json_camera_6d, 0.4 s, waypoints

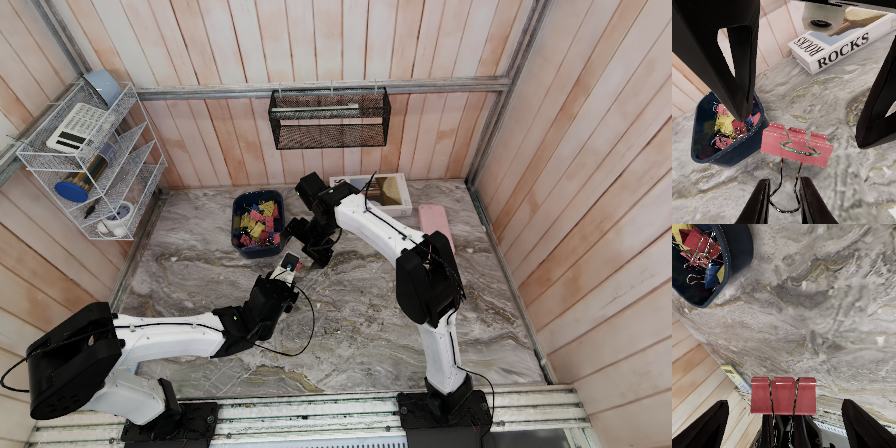R -97 82 842, -50 58 65, 79 61 6, 81. L -132 124 833, 13 -48 87, 90 43 10, 20. Camera 857, -2 -64 -77
{"right": {"position": [-0.097, 0.082, 0.842], "rotation": [0.360, -0.543, 0.758, 0.789, 0.611, 0.063], "gripper": 0.081}, "left": {"position": [-0.132, 0.124, 0.833], "rotation": [0.421, -0.767, -0.484, 0.898, 0.426, 0.105], "gripper": 0.020}}

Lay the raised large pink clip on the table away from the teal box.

{"right": {"position": [-0.108, 0.097, 0.854], "rotation": [0.358, -0.522, 0.774, 0.791, 0.610, 0.045], "gripper": 0.080}, "left": {"position": [-0.131, 0.124, 0.833], "rotation": [0.420, -0.767, -0.485, 0.898, 0.428, 0.100], "gripper": 0.007}}
